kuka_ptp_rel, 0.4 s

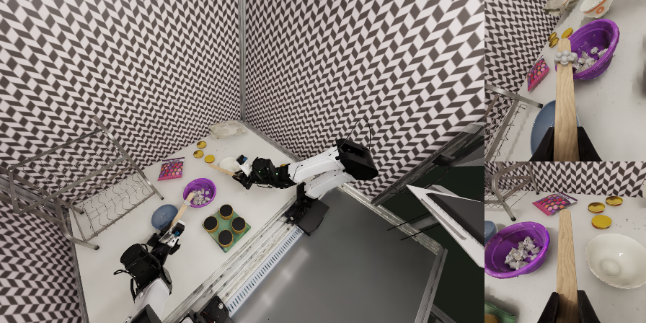R joints 33 65 19 21 11 12, 302 -150 127, 84 31 -44, 29 -95 -10, 19. L joints -2 80 18 34 42 60, 318 184 106, 64 -68 -35, -71 -36 -61, 19. Camera -33 141 765, 45 -45 -77, -71 -71 0

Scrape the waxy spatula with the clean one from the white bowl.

R: PTP_REL {A1 6.64, A2 4.80, A3 6.54, A4 1.75, A5 -12.37, A6 -0.19}
R: GRIP(0.0)
L: PTP_REL {A1 -12.56, A2 -6.66, A3 9.09, A4 -25.80, A5 -14.56, A6 -23.67}
L: GRIP(0.0)
